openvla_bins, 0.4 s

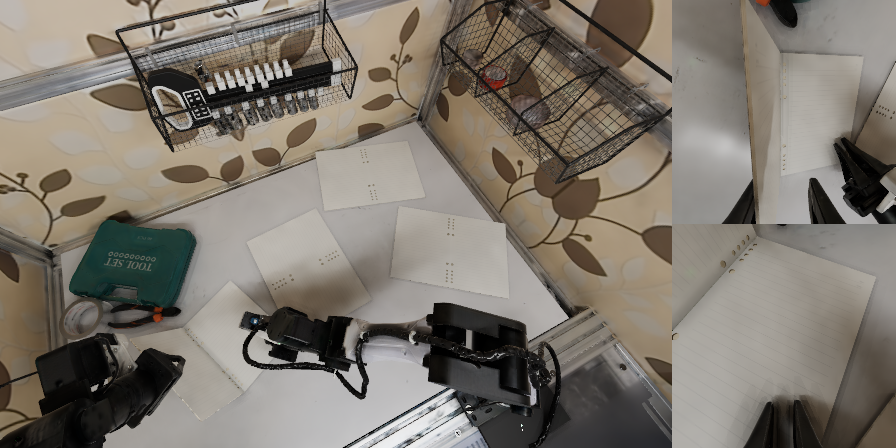R -158 246 715, -72 15 68, 23 -87 44, 13. L -299 266 569, 7 12 99, 60 -80 6, 34. Camera 766, 1 -44 -90

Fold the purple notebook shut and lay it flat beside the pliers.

128 128 128 128 128 128 32 133 122 130 112 115 133 32
